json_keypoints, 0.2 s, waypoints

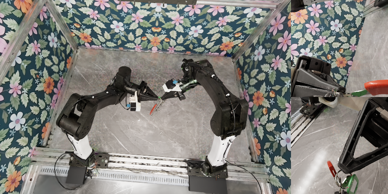R 307 -59 197, -38 78 -50, 90 43 -2, 1. L 300 -12 204, -32 -94 -5, -24 14 -96, 7. Camera -2 16 884, 41 2 -91, 7 -100 0
{"right": {"points": [353.1, -151.8, 256.9, 298.0, -63.1, 196.7, 316.9, -54.1, 196.4]}, "left": {"points": [338.5, 101.6, 209.8, 296.2, -9.9, 190.5, 302.8, -13.6, 216.8]}}

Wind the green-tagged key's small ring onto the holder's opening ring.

{"right": {"points": [352.7, -152.3, 257.2, 298.8, -62.1, 198.4, 317.0, -53.6, 198.1]}, "left": {"points": [337.1, 101.5, 214.3, 294.5, -9.5, 189.2, 303.3, -14.6, 225.5]}}
